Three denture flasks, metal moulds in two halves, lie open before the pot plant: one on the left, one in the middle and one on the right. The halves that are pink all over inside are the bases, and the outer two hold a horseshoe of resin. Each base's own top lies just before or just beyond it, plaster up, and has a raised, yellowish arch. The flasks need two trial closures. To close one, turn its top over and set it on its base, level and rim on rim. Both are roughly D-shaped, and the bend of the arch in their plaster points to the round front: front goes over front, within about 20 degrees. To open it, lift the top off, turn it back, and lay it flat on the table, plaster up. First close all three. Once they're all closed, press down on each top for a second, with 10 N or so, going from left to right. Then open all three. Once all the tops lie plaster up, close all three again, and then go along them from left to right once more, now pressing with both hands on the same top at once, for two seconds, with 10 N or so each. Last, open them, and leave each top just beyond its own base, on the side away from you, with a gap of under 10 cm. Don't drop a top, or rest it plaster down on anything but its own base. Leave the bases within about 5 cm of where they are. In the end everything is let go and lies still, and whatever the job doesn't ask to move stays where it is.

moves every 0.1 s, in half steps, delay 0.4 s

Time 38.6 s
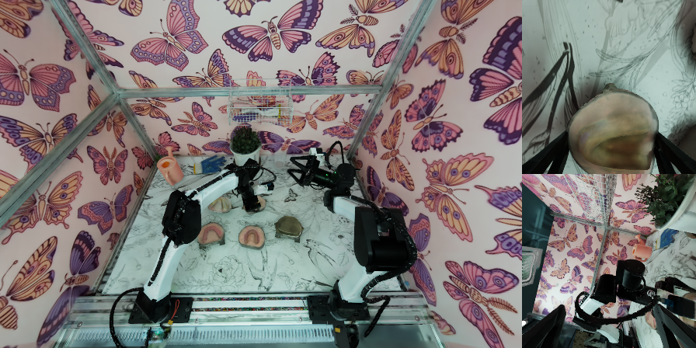C552 R528635366409491540500598522096 L493695361531595503528494404088

R481494449522502497500 L534342487483490434490
R481496447522502497500 L533344485483490434490
R482494447524502496500 L533346485483490434490
R482496447524504496500 L535348483483490432490
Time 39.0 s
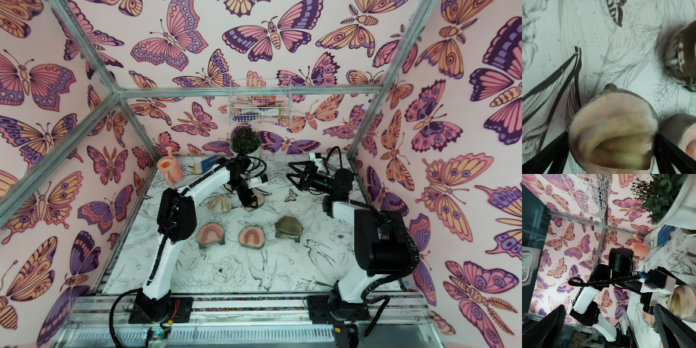C552 R526638363409492541502597523096 L492688361547588495534476409088

R482496447524504496500 L534350481483490432490
R481496447524504496500 L534356479483492432490
R481496449524504496500 L534358481483492432490
R481496449523504494500 L537360483484492430490
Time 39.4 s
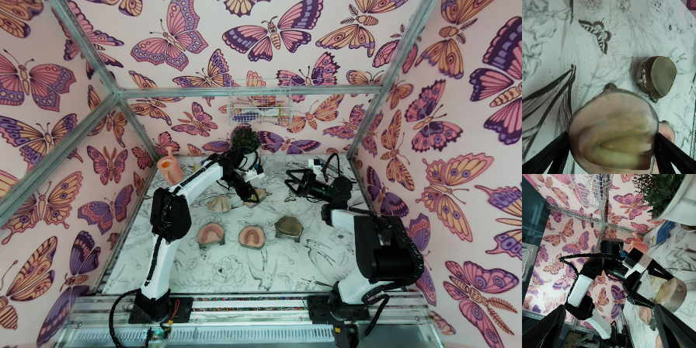C552 R524641356410491542504596527096 L494678360565576490535459416088

R481498449523504494500 L535358483484490430490
R480498452523504494500 L539356482486492429490
R476500454522504497500 L539350484490492428490
R476500461522504497500 L540348486494494427490
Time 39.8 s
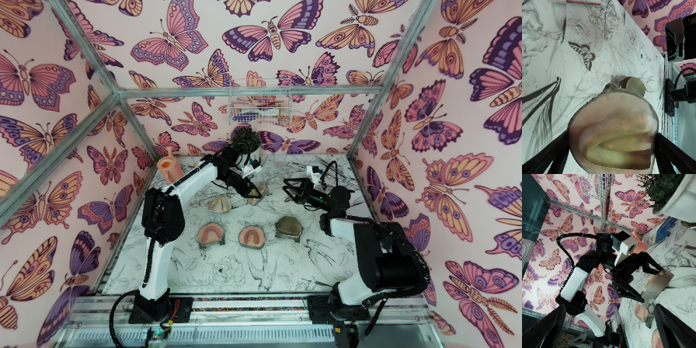C552 R522644350410491543506594532096 L498670358580559488533441426088

R483492471518504498500 L530358488503500439490
R484488477518504498500 L528356487508504440490
R489484480516502498500 L523362484516508449490
R485490481514502499500 L521368476514506449490
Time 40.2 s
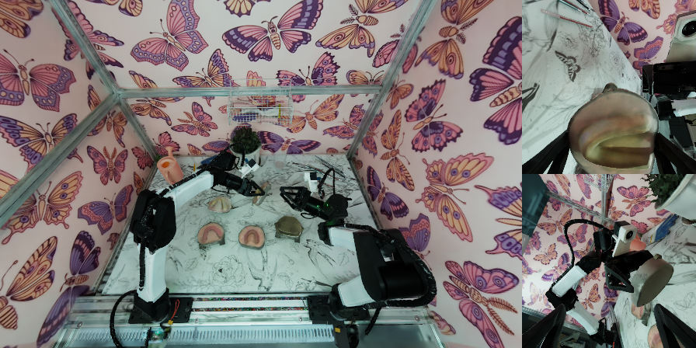C552 R519647344411491544509592537096 L501665356591540492528424441088

R485490483514502499500 L520368472515506451490
R483490484514500499500 L517370471516504451490
R488490484512500499500 L510372473522506457490
R486490487510500500500 L508372475522504455490
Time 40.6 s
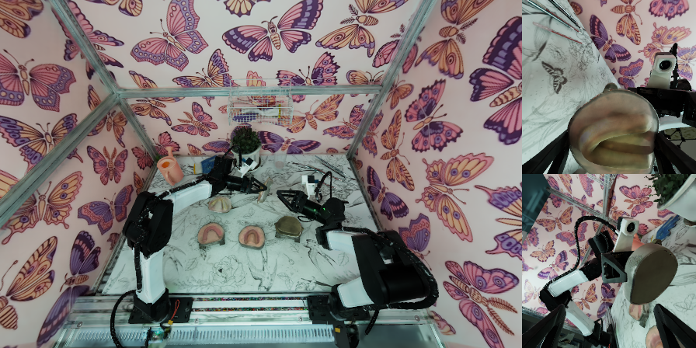C552 R517647342411491545511591541096 L505661357597523496519415451088

R483490488508500500500 L506378476519500452490
R484490487508500500500 L504394474521502460490
R485492491508500500500 L503412479520500464490
R486492493506500500500 L500428485519498468490
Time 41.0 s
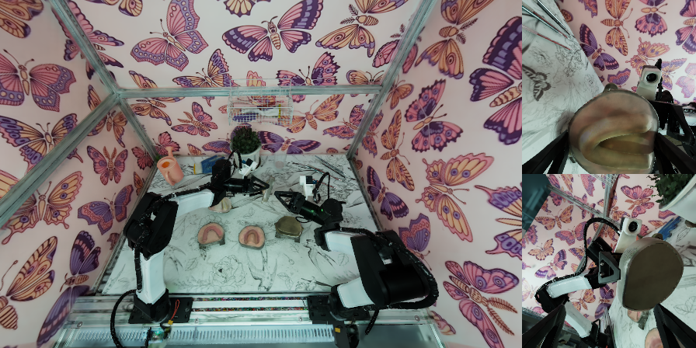C552 R515647342412490546513589543096 L508657356600510499509410458088

R488492493 L495444489518496475490
R490492492 L496452491518496481490
R494492493 L494452491519496485490
R494494493 L496450493521496486490
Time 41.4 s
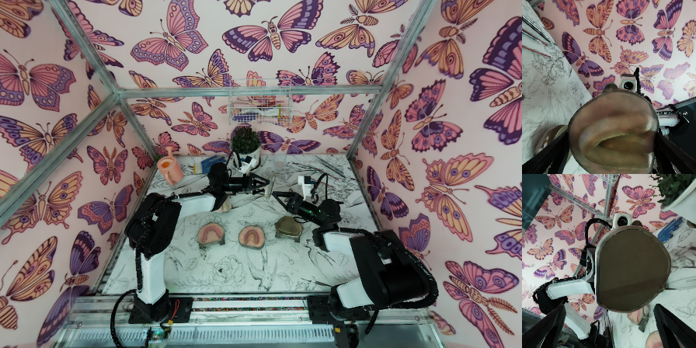C552 R513647341412490546513589544096 L509648354600496499496409459088

R494494493 L496452493521496486490
R494494493506496499500 L496456493520496489490
R494494493 L496462493518498489490
R497494495 L494466493515498492490
